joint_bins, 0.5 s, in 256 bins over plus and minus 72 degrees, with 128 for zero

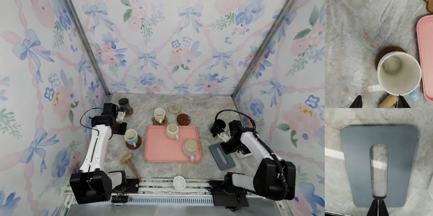R joints -6 74 46 -62 0 -23, 190 -325 77, -1 0 -100, 29 -96 -1, 4. L joints 7 69 65 -64 5 12, 266 319 192, 37 -5 -93, -12 -99 0, 39. Camera -133 79 902, 63 0 -78, 1 -100 1

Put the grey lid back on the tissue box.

128 128 128 128 128 128 9 128 128 128 128 128 128 110
